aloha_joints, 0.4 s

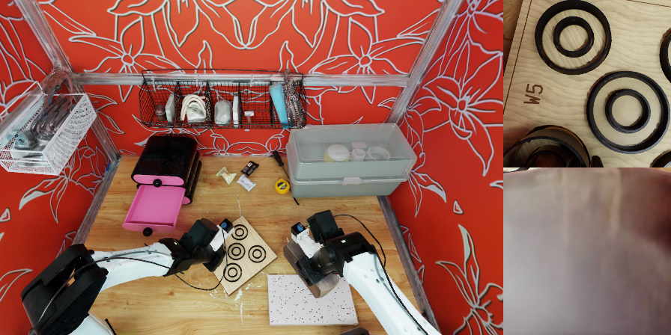R joints 19 66 50 -61 -3 -14, 206 -226 123, 20 13 -97, 54 -84 0, 65. L joints -42 96 46 -6 0 0, 286 48 40, 41 -37 -83, -67 -75 0, 5. Camera -74 -65 877, 66 2 -75, 2 -100 -1
[-0.726, 1.669, 0.801, -0.113, 0.001, 0.001, 0.06, 0.332, 1.146, 0.870, -1.060, -0.058, -0.250, 0.70]

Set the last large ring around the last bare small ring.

[-0.723, 1.678, 0.806, -0.116, 0.006, 0.001, 0.19, 0.332, 1.146, 0.870, -1.060, -0.058, -0.250, 0.26]
